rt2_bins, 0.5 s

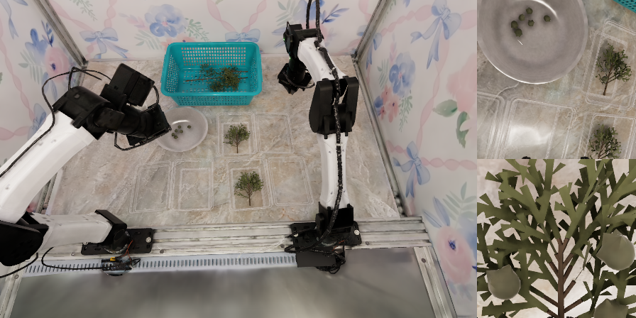R 501 -259 73, 13 -6 -99, -56 -83 -2, 7. L 238 146 233, 40 -26 -88, 24 -90 37, 32. Camera -169 -39 838, 46 -2 -89, -4 -100 0

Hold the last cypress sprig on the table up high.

0 115 139 154 97 105 159 255 128 128 128 128 128 128 169
